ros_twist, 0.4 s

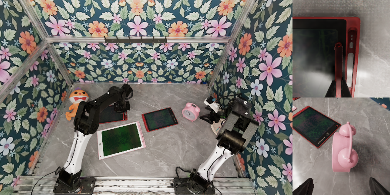R 375 -420 129, 45 62 -64, 81 -59 -1, 81. L 449 104 21, 10 3 -99, 15 -99 -2, 9. Camera -131 -67 898, 63 1 -78, 1 -100 0

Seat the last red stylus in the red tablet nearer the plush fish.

right_twist: {linear: {x: 0.000, y: 0.000, z: 0.000}, angular: {x: 0.00, y: 0.00, z: 0.00}}
right_gripper: {position: 0.081}
left_twist: {linear: {x: -0.004, y: -0.004, z: -0.002}, angular: {x: 0.01, y: 0.01, z: 0.00}}
left_gripper: {position: 0.003}
